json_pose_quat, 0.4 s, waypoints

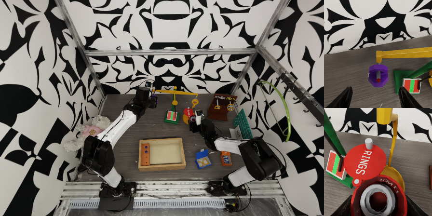R 392 -164 119, 88 22 -42, 24 -97 1, 66. L 466 128 265, 83 -21 -52, -24 -97 1, 64. Camera -123 63 903, 62 -1 -78, -1 -100 0
{"right": {"position": [0.392, -0.164, 0.119], "rotation": [0.063, -0.837, -0.103, -0.533], "gripper": 0.066}, "left": {"position": [0.466, 0.128, 0.265], "rotation": [0.063, 0.866, -0.106, 0.485], "gripper": 0.064}}

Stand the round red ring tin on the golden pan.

{"right": {"position": [0.418, -0.156, 0.100], "rotation": [0.061, -0.838, -0.105, -0.532], "gripper": 0.055}, "left": {"rotation": [0.062, 0.866, -0.106, 0.484]}}
